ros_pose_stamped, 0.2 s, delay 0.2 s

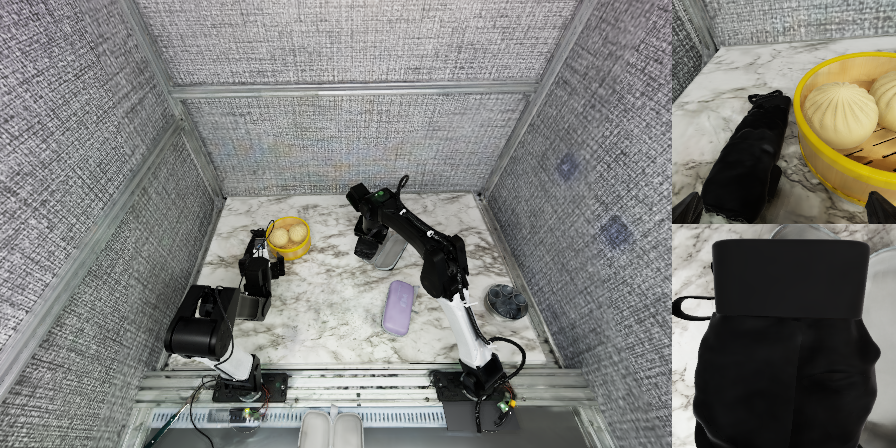R 437 -55 103, 24 -5 -97, -40 -92 -5, 51. L 380 317 84, 91 20 -35, 16 -98 -14, 92. Camera -144 50 885, 64 2 -77, 0 -100 -2
right_pose: {position: {x: 0.4370, y: -0.0548, z: 0.1035}, orientation: {x: -0.971, y: 0.204, z: -0.124, w: 0.001}}
right_gripper: {position: 0.0514}
left_pose: {position: {x: 0.3803, y: 0.3170, z: 0.0835}, orientation: {x: -0.821, y: -0.028, z: -0.560, w: 0.104}}
left_gripper: {position: 0.0924}

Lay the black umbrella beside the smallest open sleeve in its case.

right_pose: {position: {x: 0.4570, y: -0.0716, z: 0.1062}, orientation: {x: -0.955, y: 0.264, z: -0.136, w: -0.011}}
right_gripper: {position: 0.0400}
left_pose: {position: {x: 0.3803, y: 0.3170, z: 0.0836}, orientation: {x: -0.821, y: -0.028, z: -0.561, w: 0.104}}
